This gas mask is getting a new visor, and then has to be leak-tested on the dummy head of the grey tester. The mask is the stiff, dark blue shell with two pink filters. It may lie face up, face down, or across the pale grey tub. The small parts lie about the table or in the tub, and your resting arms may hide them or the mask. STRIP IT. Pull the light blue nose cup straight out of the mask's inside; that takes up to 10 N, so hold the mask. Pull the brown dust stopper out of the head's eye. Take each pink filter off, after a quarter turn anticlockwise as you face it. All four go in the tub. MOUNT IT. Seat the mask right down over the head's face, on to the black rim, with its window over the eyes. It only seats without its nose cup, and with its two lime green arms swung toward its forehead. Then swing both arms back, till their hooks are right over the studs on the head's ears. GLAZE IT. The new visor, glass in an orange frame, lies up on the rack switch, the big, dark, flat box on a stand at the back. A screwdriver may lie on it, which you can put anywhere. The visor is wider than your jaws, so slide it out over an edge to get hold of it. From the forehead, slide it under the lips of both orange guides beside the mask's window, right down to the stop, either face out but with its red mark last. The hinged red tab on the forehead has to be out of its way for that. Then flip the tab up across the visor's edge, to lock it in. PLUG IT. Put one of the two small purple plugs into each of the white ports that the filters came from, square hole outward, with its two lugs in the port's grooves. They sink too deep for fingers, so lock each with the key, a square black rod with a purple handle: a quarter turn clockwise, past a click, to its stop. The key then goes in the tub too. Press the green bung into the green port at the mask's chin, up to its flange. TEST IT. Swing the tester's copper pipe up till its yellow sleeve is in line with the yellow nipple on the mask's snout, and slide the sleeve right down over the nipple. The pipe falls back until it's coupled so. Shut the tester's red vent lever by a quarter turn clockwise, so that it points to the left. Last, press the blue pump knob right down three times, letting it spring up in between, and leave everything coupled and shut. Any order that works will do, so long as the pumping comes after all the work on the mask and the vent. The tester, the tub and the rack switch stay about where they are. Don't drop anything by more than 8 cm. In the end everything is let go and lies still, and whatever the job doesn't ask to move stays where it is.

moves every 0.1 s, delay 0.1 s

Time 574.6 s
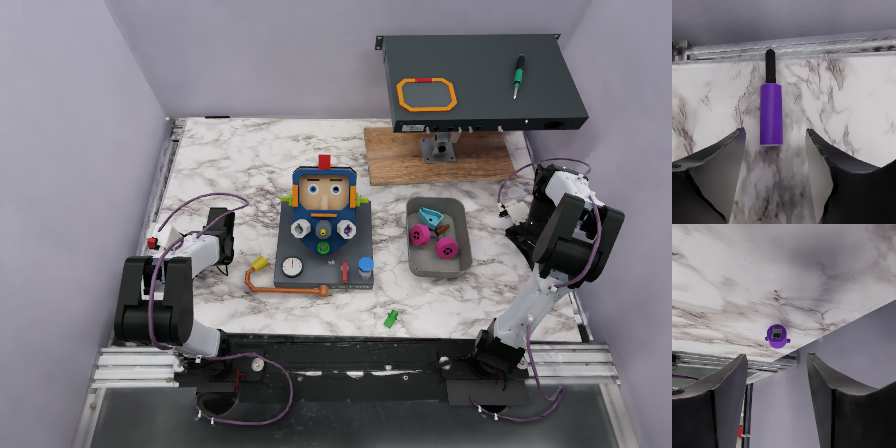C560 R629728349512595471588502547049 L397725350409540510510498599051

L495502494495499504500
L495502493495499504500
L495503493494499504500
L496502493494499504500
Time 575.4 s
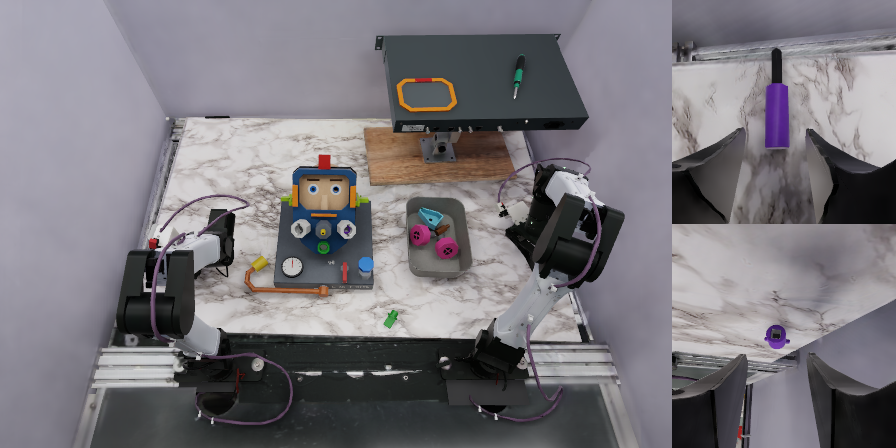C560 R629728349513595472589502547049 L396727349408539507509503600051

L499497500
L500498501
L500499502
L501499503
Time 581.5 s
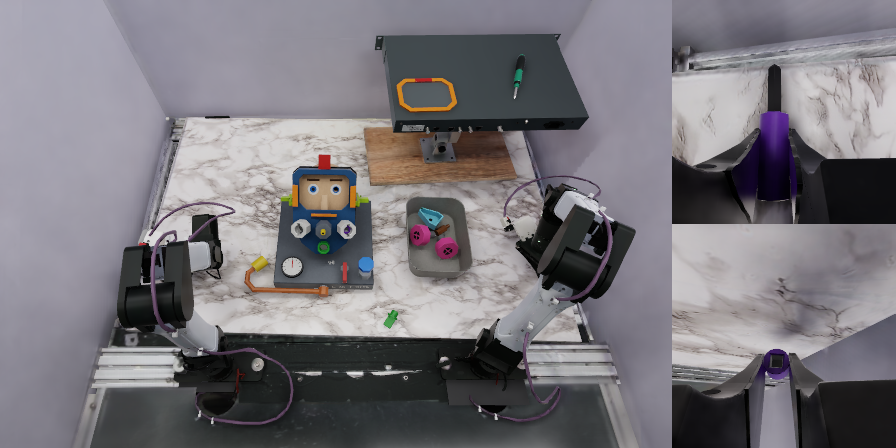C560 R632731341512597479587500549019 L389733347410543504508508599022

R466472498504492506490 L504469509507498506490
R463479495503492507490 L505472508507502503490
R462482492502492508490 L507475509508505499490
R456479493504490508490 L510474511509508496490
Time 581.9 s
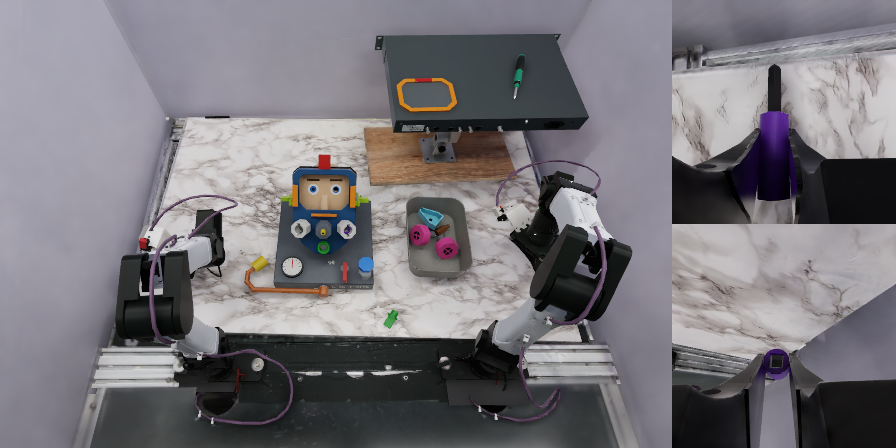C560 R623721343511599489583497556019 L392728346411545504509510599022

R464480495503492507490 L508477512508508498490
R463481495504492507490 L509481510505509497490
R462483494504492507490 L510484509503511496490
R457480495505491508490 L512483509503512494490
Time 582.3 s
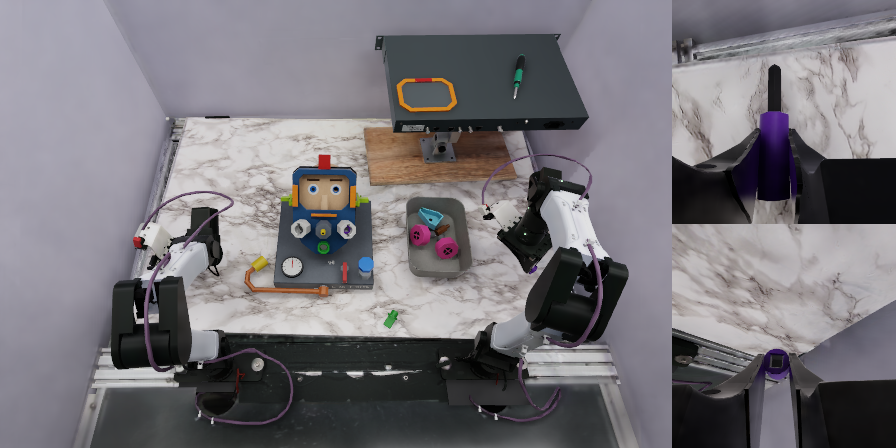C560 R613715343507600496576498565019 L396724347416553512517504598022

R463483495504493507490 L509483509504510496490
R463483494504494507490 L509484509504510496490
R462484495504494507490 L509484509504511495490
R456481497506492508490 L510481510505512494490
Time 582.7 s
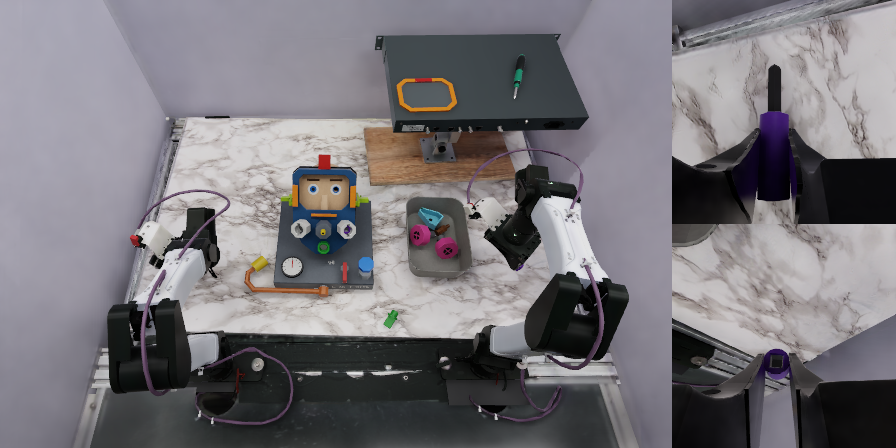C560 R602709343502600503569497572019 L400723346424561519527503596022

R463483498505494507490 L507481511506509496490
R463482498506494507490 L507480512505509496490
R462481500506494507490 L507480513505509495490
R456478502509492508490 L508476515506510493490
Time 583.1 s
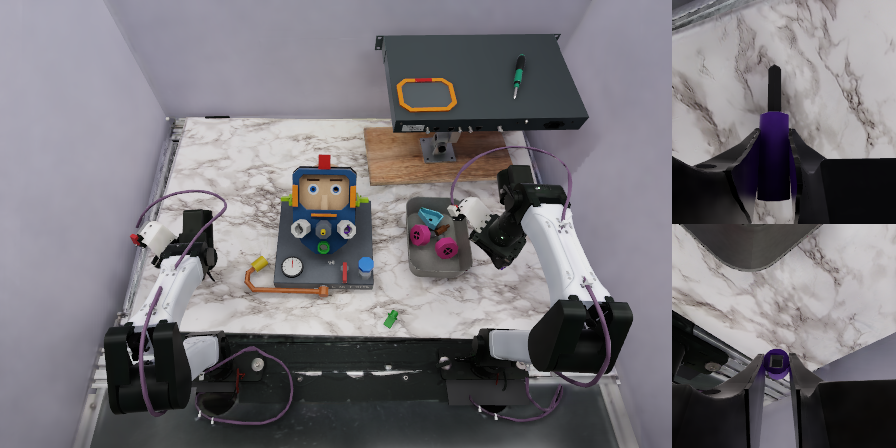C560 R591705342496600508562496578019 L405722345433570526538502593022

R463479503508494507490 L504475517509508496490
R464479503509495507490 L504474517509509495490
R462479504508495507490 L506476516508510495490
R456478505509492508490 L507474517508511493490
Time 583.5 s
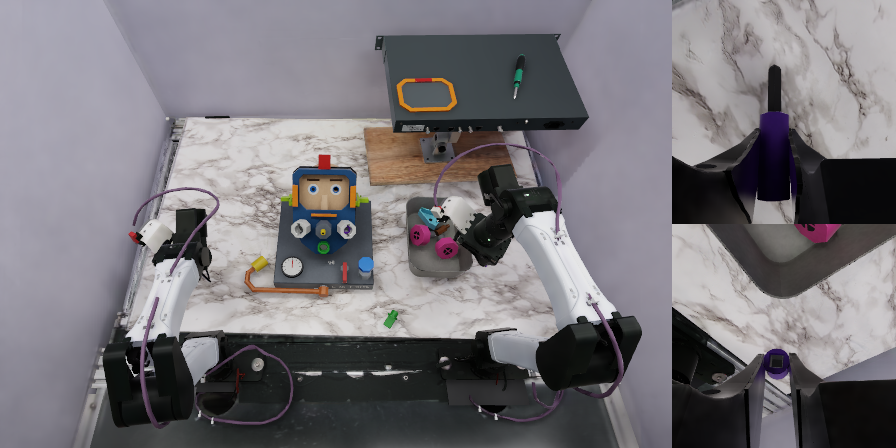C560 R580701342491598515554492584019 L409720345444577530546498589022

R463480505508494507490 L505474518509509496490
R463480506509495508490 L505474518509509496490
R460480507510495509490 L506475517509510495490
R452478509512492510490 L507474518509511494490
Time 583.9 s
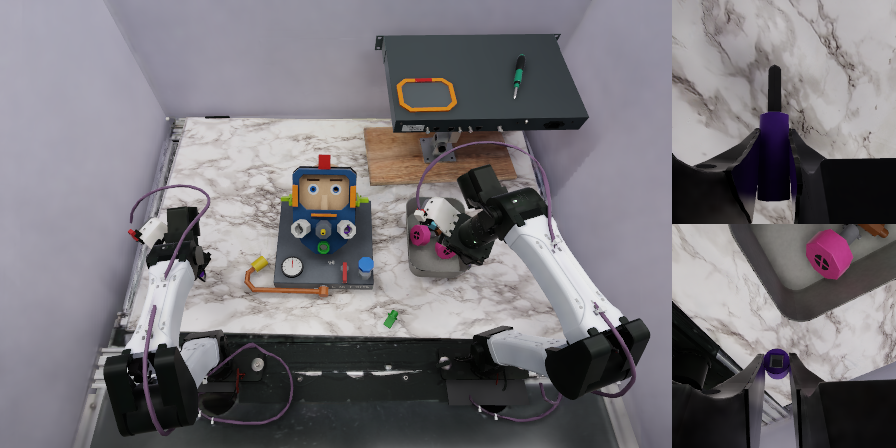C560 R569697341485597519546490588019 L413718344456583534553493585022

R459480511512494509490 L503474519510509496490
R459479512513495509490 L505474519510509496490
R457479513513495510490 L505474519510510495490
R450476514515492510490 L507473518510511494490
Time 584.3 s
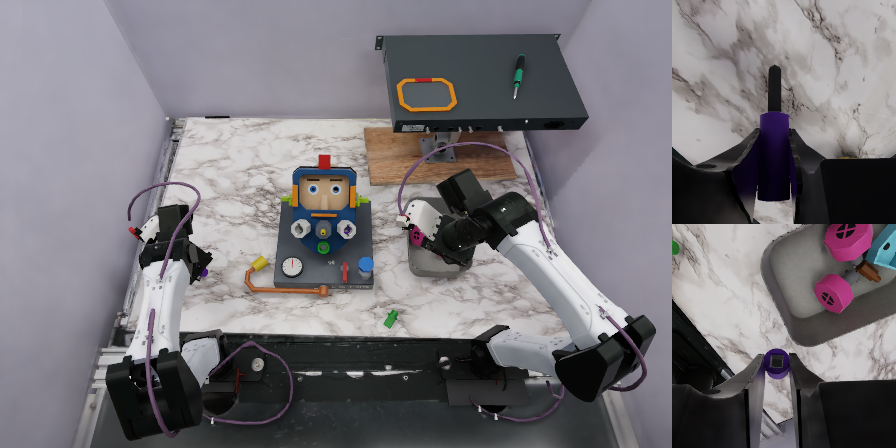C560 R558694341478595523538487592019 L416716344469588537559487580022

R458478514514494510490 L503474519510509496490
R458478516514495510490 L504475519510510496490
R456480516514495510490 L505475519510511496490
R448478516515493511490 L506474519510512494490
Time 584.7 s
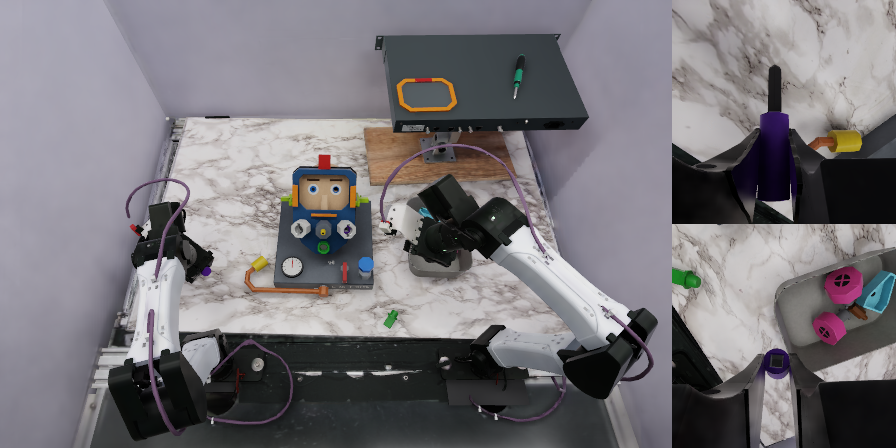C560 R547691340469591528529481594019 L420713344482590539563480575022

R454480515513494510490 L503477519510510497490
R453480517513494510490 L504478518509511496490
R451480518514494511490 L505479517509511495490
R444479517516492512490 L507477518509512494490
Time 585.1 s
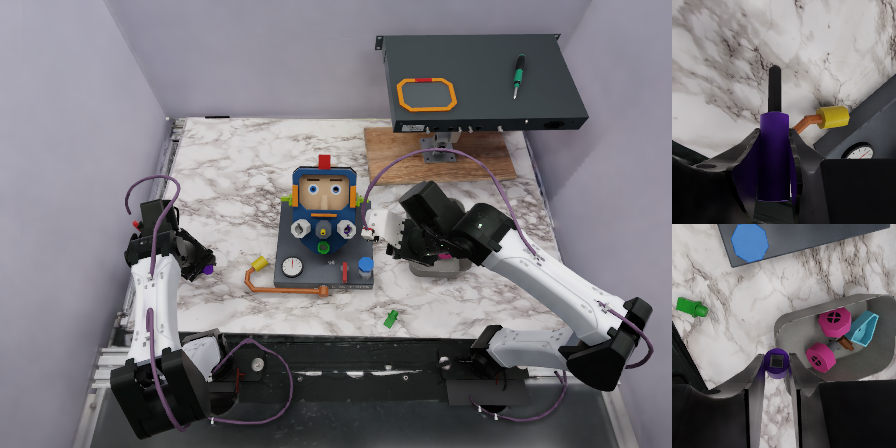C560 R536689341462587531520475595019 L424710344496591540567473569022

R451480515514494511490 L503479519510510496490
R451480516514494512490 L505479518510511496490
R449479516514493512490 L505479517510512495490
R441479515516491513490 L507478517509513494490
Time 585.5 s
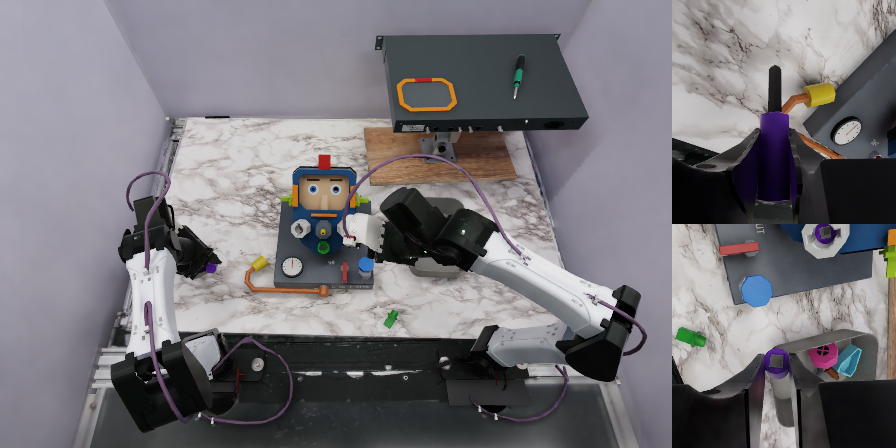C560 R525688341454582534513468594019 L428708343509591540569465563022

R449480514514492512490 L503480518510511496490
R448479515514492512490 L505481517510511495490
R447478516515492513490 L506481515510511495490
R440479514516490514490 L508479516509513493490
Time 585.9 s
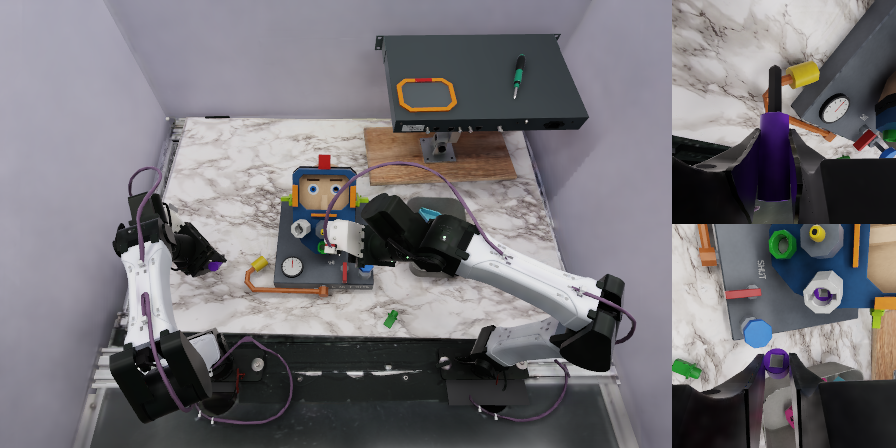C560 R513688342447577535506462592019 L431705344523589539570457557022

R448479512514491512490 L504481516510511496490
R447478512515491513490 L505482516510511495490
R446478513515490514490 L506483514510512494490
R438478512516488515490 L509481514509513492490
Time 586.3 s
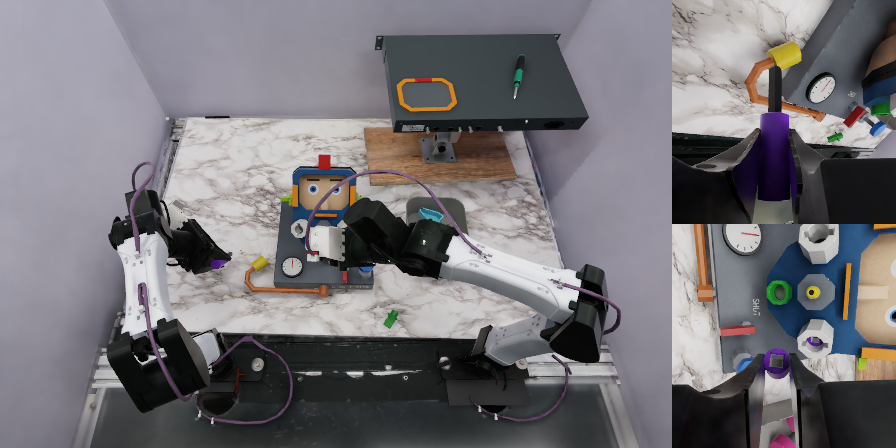C560 R502688343440571535499455589019 L435702344535586536570450551022

R447479510514491514490 L505483515510511495490
R449480510513491514490 L509482513510513492490
R450478508513491514490 L513480512510516489490
R446479508514490515490 L510482513510513491490
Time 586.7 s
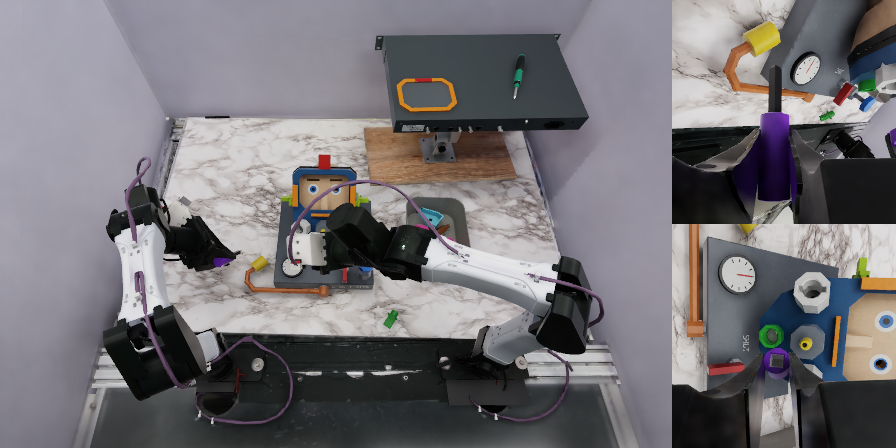C560 R491689344433565536493447585019 L438699344548582532569442544022

R444482506513489514490 L505487513510509495490
R454480505511491513490 L501490511510505499490
R462480508510493513490 L498492511510503502490
R467479511509494513490 L496493512510503503490
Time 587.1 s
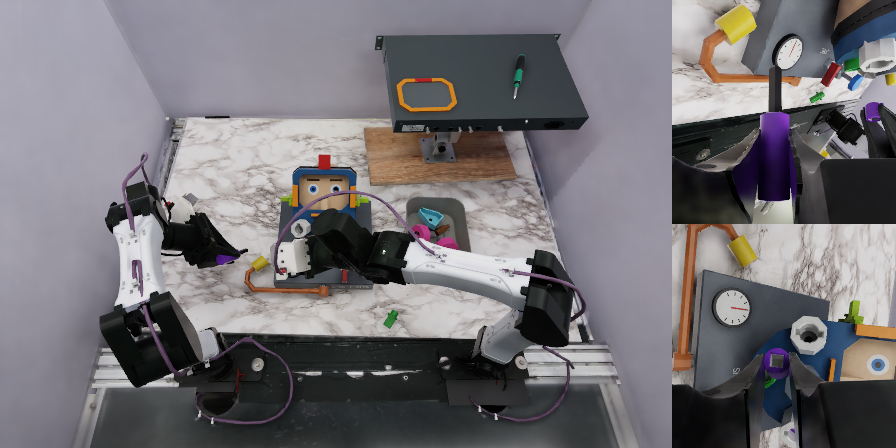C560 R481692345428561534488441580019 L441697344557577529566436539022

R468482513509493513490 L495493513510502503490
R469488513508493512490 L495493513509502503490
R474490510507494510490 L496495511508501503490
R481490512506497509490 L497498508505501502490
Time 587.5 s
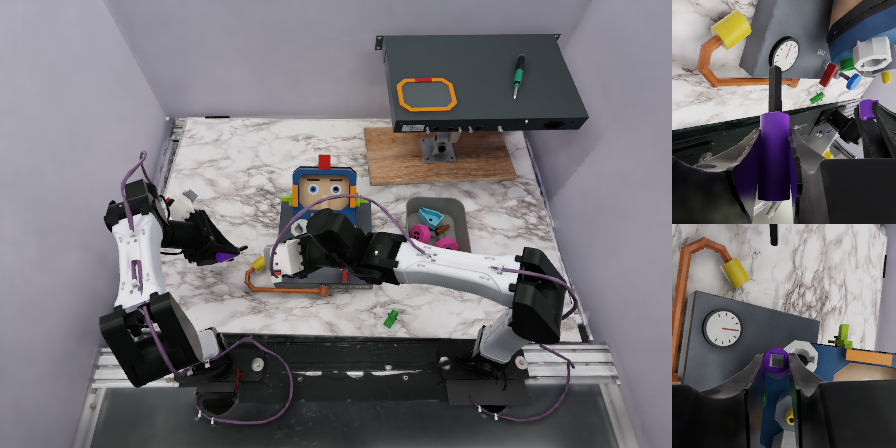C560 R475691346423555532486437576019 L441696345557576531567435535022

R488492513504498508490 L498500504503500501490
R491494513504499507490
R492498513503499506490
R493500512503499506490
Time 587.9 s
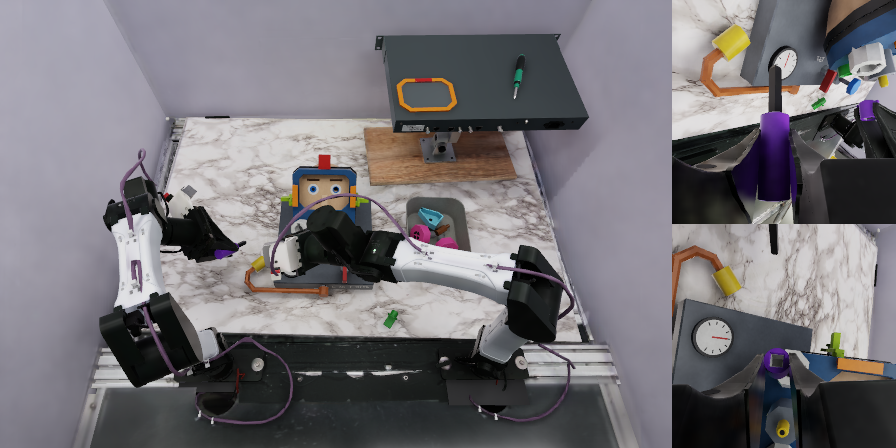C560 R474691348421552532487435575019 L440696347556575534569435532022

R493501512502499506490
R493499511502499506490
R491497509502499505490
R490494507503499505490
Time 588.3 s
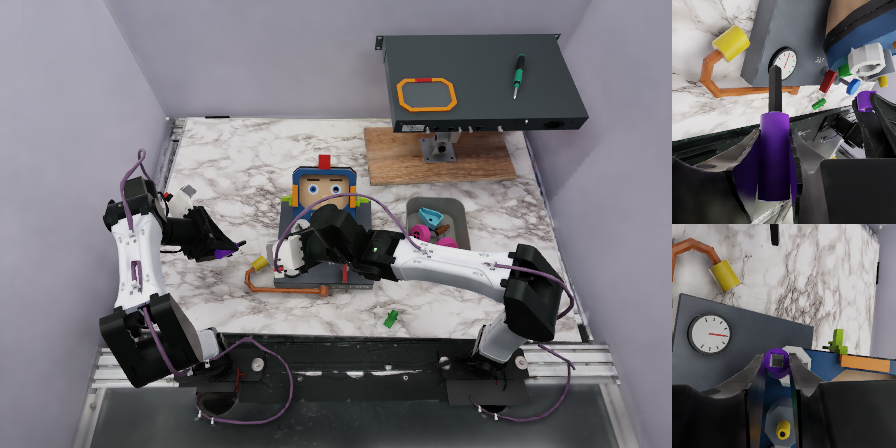C560 R475693350421552532487435575019 L440695347556575534569435532022

R490494505503499505490
R490493506503499505490
R490493506503500506490
R491493505502500505490
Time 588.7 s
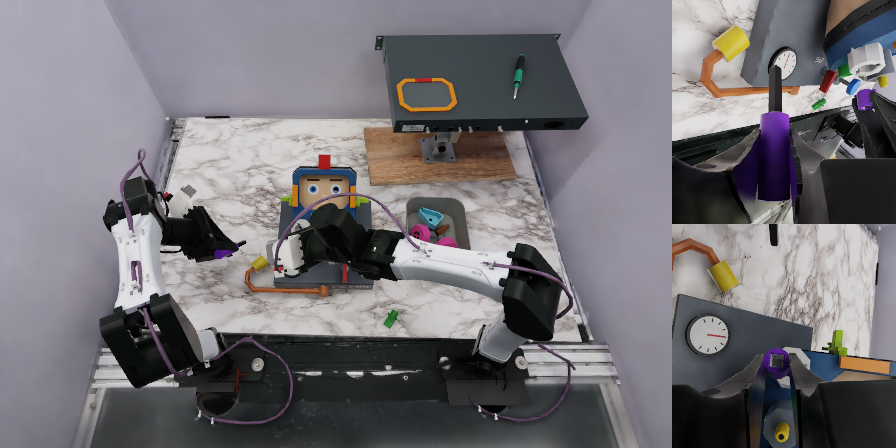C560 R474693350420552532487435575019 L440695347556575534569435532022

R494493504502500504490
R497494503501500503490
R498496502
R500498501
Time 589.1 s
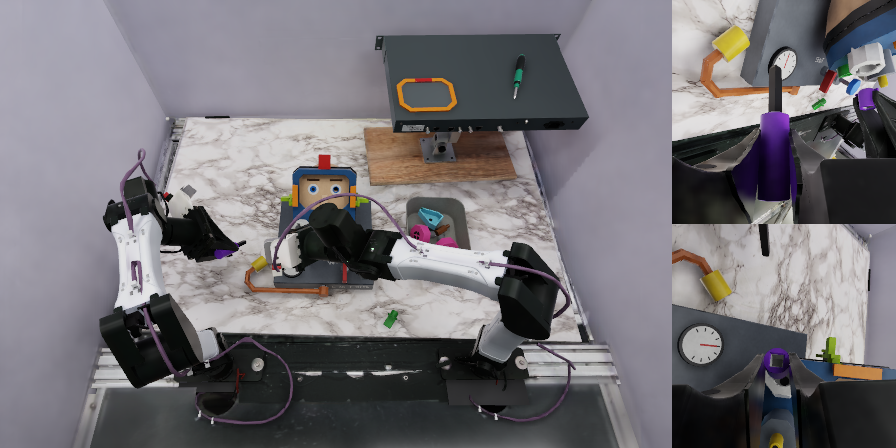C560 R472692351419548532489433573019 L440695347556575534569435532022

hold
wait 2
R502503503500500501490
R503505506
R504507508500501502490
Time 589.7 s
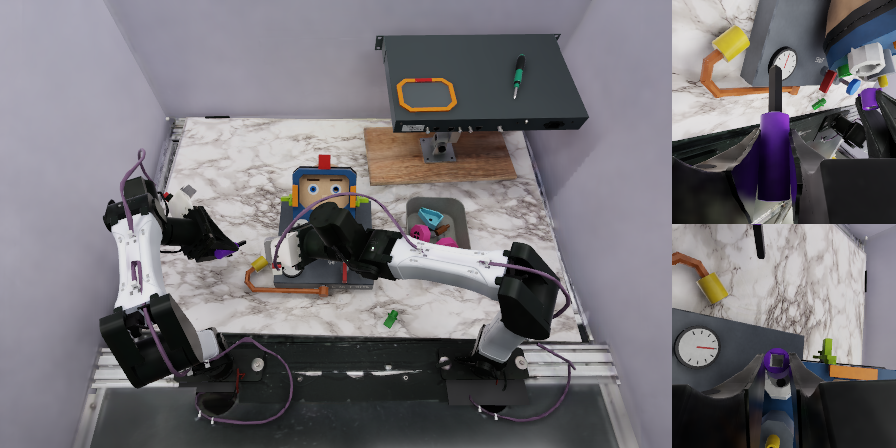C560 R472691352418547533490433573019 L440695347556575534569435532022

R504507508
R503507506
R502507505
R502508505
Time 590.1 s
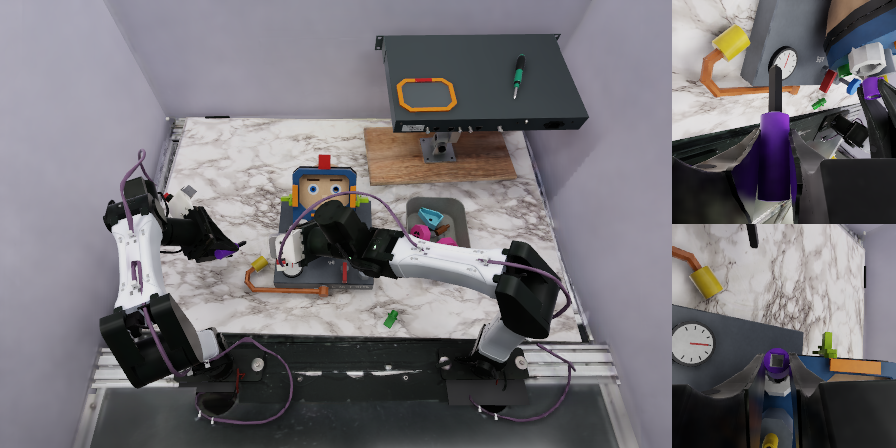C560 R474693354418546534492432573019 L440696347556575534569435532022

R503509505499500499490
R502508503
R501506502
R500505500
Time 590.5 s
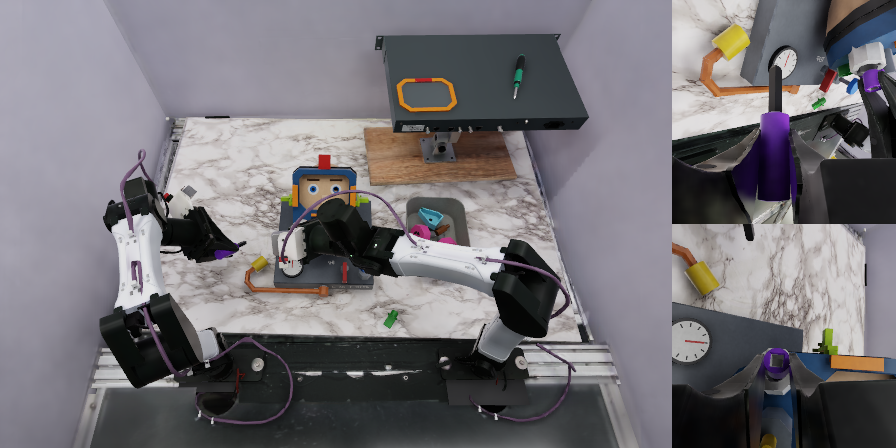C560 R474694356418546534493433574019 L440696347556575534568435532022

R500504499
R501504500
R501503500
R501503500
R501503500
R500503499
R501503499
R501502499
hold
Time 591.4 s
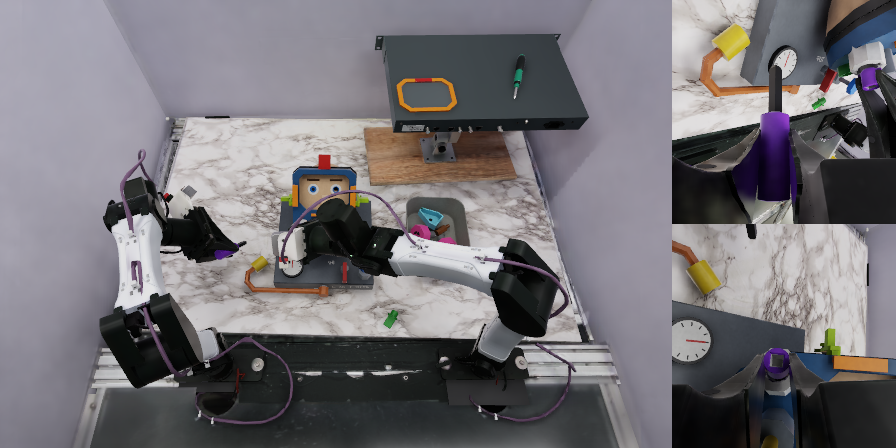C560 R474695356418546533492433574019 L440696347556575534568435532022

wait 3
R500500501
R500501501
R501501502
R501502502
R501502503
R501502503
R501502503
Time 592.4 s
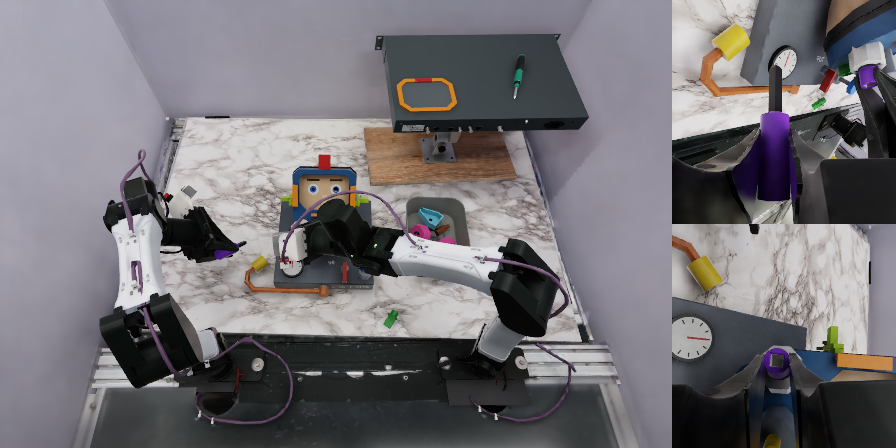C560 R475696356418547533492433574019 L440696347556575534568435532022

R501503504
R501505505
R501506507
R502507508
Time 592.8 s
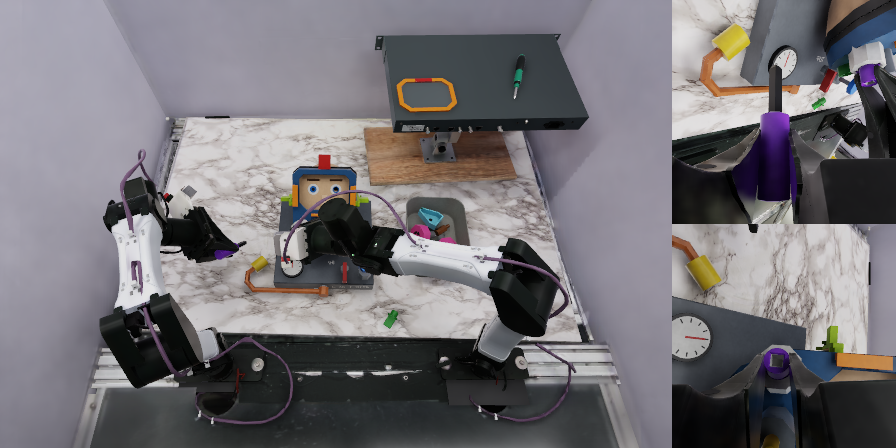C560 R475696357418546533492433574019 L440696347556575534568435532022

R502506507
R501503504
R501503503
R501503503
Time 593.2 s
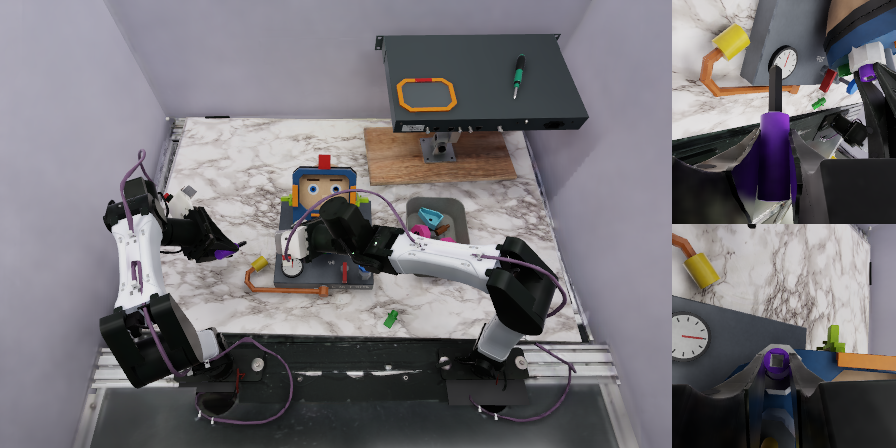C560 R475697358418546532492433574019 L440696347556575534568435532022

R501503503
R501503503
R501503503
R501503503
R501503503
R501503503
R501503503
R501503503
R501503503
R501503503501501499514
R501503503501501499513
R501502503501501499511
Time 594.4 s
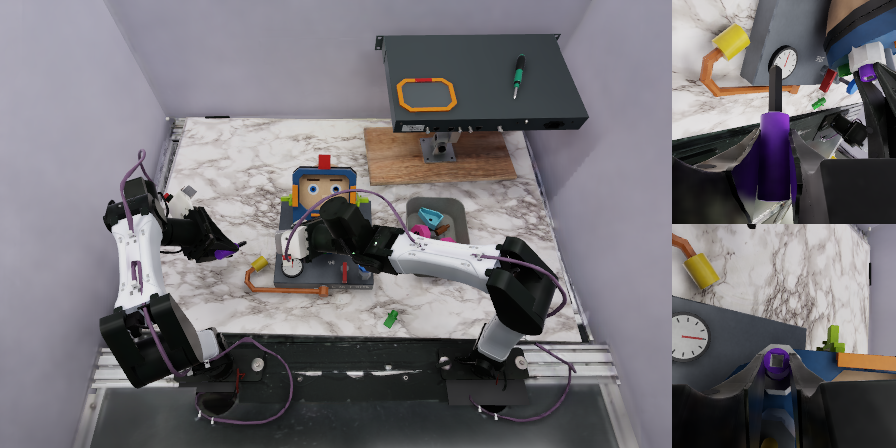C560 R475697357417546532491433574025 L440696347556575534568435532022

R503502504
R500495497
R497489491
R495483485
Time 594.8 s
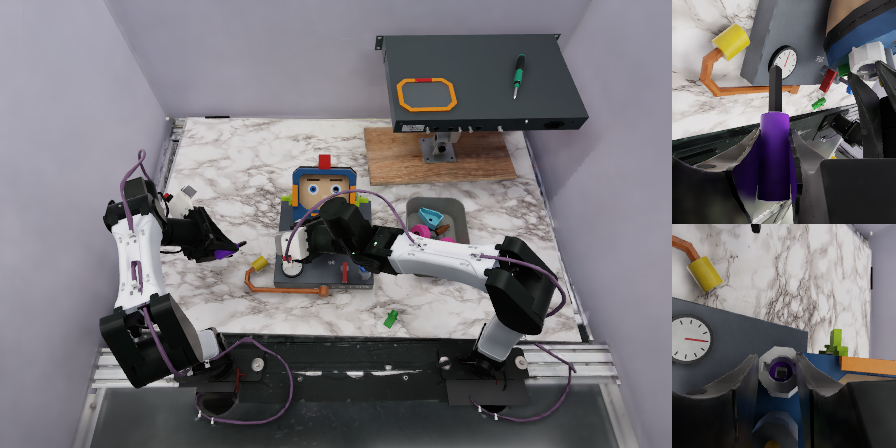C560 R475698357417546531491433574030 L440696347556575534568435532022

R492477480
R511463482498506502500 L513484501
R529448484496510506500 L525468501
R543443488495513509500 L535460502
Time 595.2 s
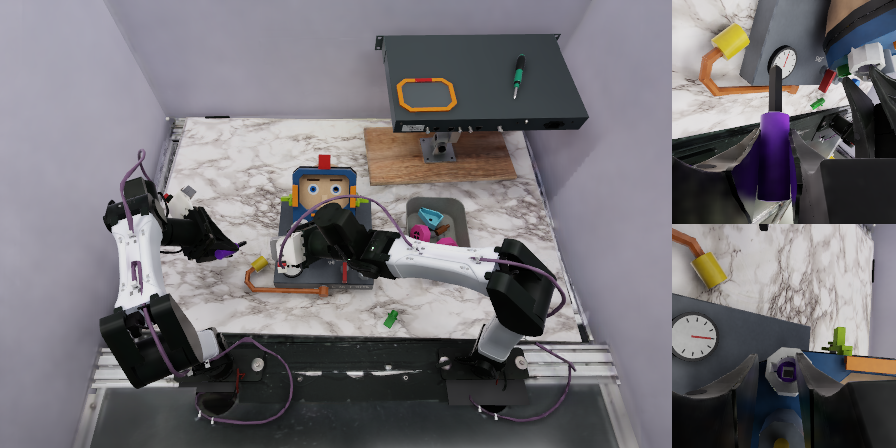C560 R475697355420549534491433574030 L441695347557575534568434533022

R549444488496514511500 L539459503
R549461490494514508500 L536467503
R549480491492514505500 L535482503498496502490
R549490491491514504500 L536491507499495503490
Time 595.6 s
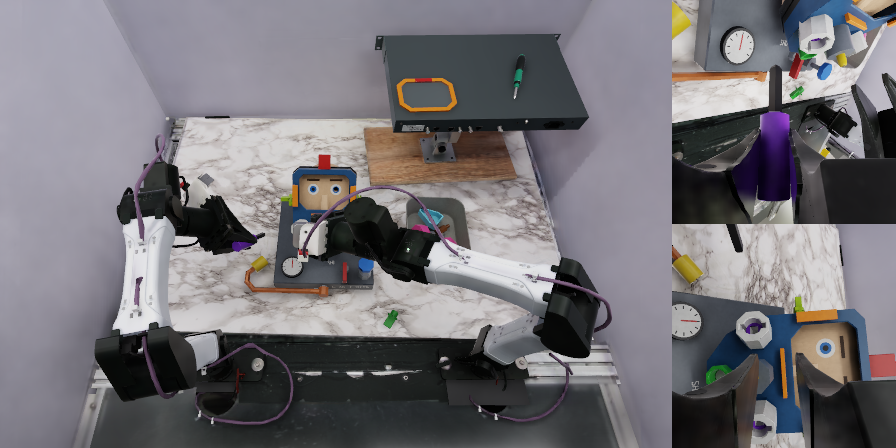C560 R487681353420540544508433574030 L454684346559574532568433530022

R550491490491514505500 L537495510501495503490
R552490490492514506500 L531503514503494503490
R552489490492514507500 L525512517503493503490
R551493490492514507500 L520517520504493503490
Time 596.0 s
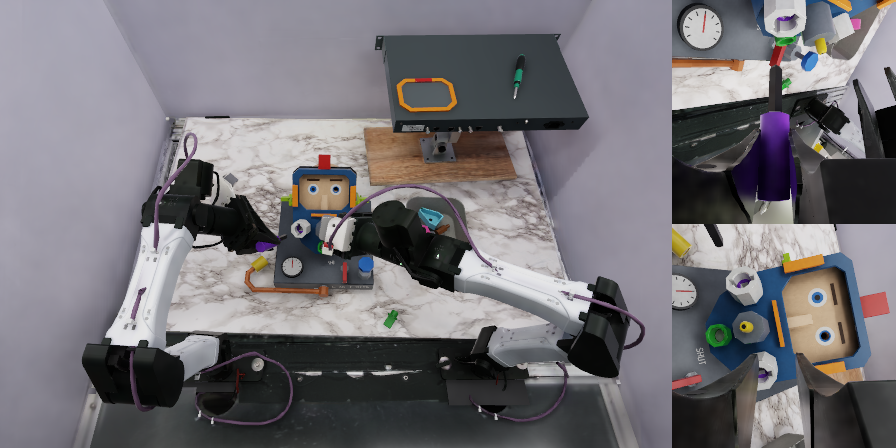C560 R502679352425539553520438575030 L466682344560575529568434532022

R550500490492514507500 L514513522505494503490
R549506490492514507500 L508507523507495503490
R548510490492514506500 L504503523507496503490
R547513491492513506500 L502503519506497503490
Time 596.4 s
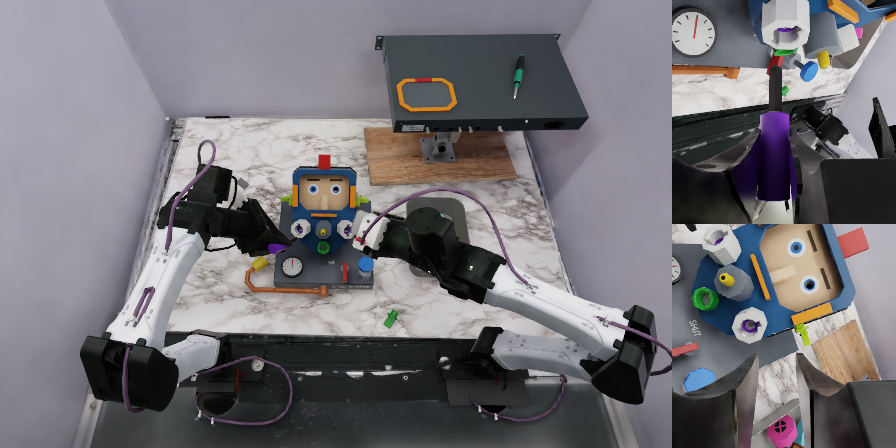C560 R517679351431537562535442574030 L470687346558575530567434535022

R545515491493513507500 L501504515505499503490
R544517491493512507500 L501504513505499503490
R541521491493512507500 L501503512505499503490
R539522491493511507500 L501503512505500503490
